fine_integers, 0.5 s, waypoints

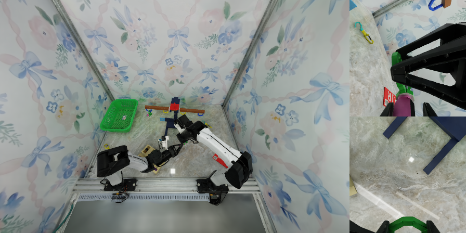R 257 -105 195, 31 21 -93, 57 -82 0, 37. L 207 -92 181, 58 -82 2, -37 -24 90, 32. Camera -121 -56 898, 63 0 -78, 0 -100 0
25729,-10483,19520,-28399,-8949,-5493,3723,20658,-9171,18063,16068,1340,8350,3218

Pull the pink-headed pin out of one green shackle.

25750,-10494,19521,-28409,-8936,-5481,2618,20640,-9255,17387,16263,1292,8305,3354
